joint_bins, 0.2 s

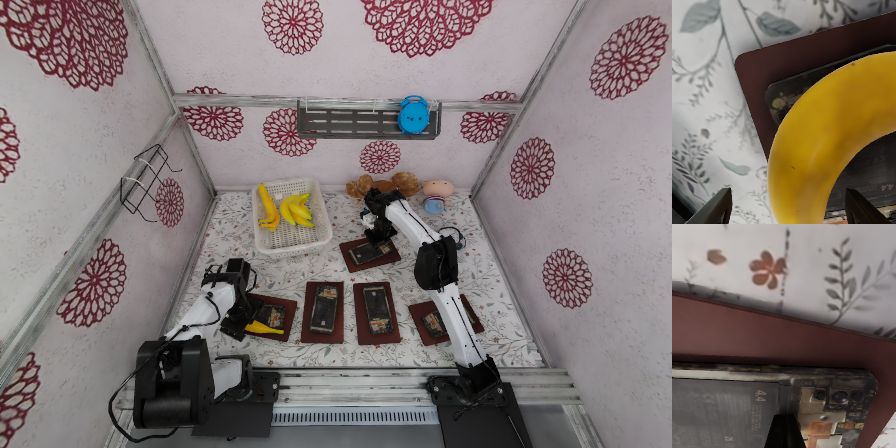R joints 23 153 145 -82 -1 -5, 463 -97 28, 1 0 -100, 49 -87 1, 0. L joints 4 69 36 -59 1 -65, 154 314 46, -3 -1 -100, 93 -38 -2, 71. Camera -135 67 876, 64 -1 -77, 1 -100 2

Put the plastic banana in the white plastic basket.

128 130 129 127 128 128 0 128 130 125 133 128 127 195
